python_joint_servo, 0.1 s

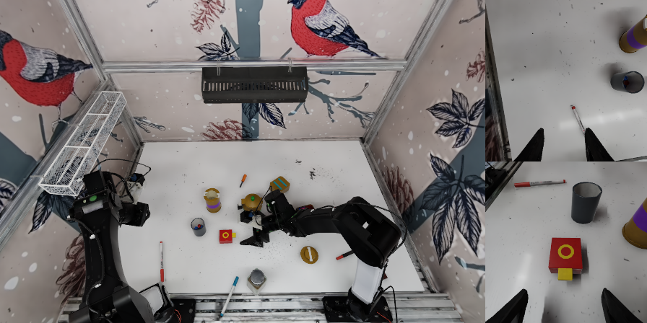R joints 41 108 48 15 -41 -34, 240 50 43, -4 84 -54, 100 4 -1, 71. L joints 27 67 65 -66 15 33, 243 375 192, 42 -7 -91, -18 -98 0, 40. Camera -119 49 883, 64 0 -77, -1 -100 -1
right.servo_j([0.710, 1.878, 0.830, 0.254, -0.714, -0.591])
right.gripper.move(0.071)
left.servo_j([0.472, 1.176, 1.142, -1.158, 0.266, 0.584])
left.gripper.move(0.040)

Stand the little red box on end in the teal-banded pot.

right.servo_j([0.755, 1.944, 0.854, 0.354, -0.659, -0.522])
right.gripper.move(0.072)
